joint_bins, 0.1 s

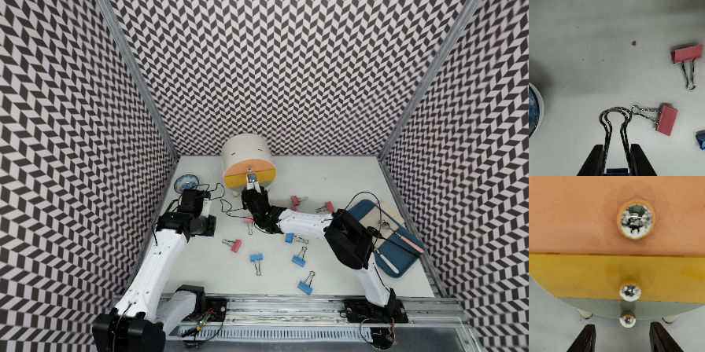R joints 56 125 90 12 38 16, 418 131 149, 91 25 -34, 26 -96 0, 43. L joints -6 60 53 -57 -1 0, 245 282 158, 42 -4 -91, -10 -100 0, 20. Camera -103 64 880, 63 1 -78, 1 -100 -1

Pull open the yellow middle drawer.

127 130 131 128 128 127 117 128 128 128 128 128 128 14
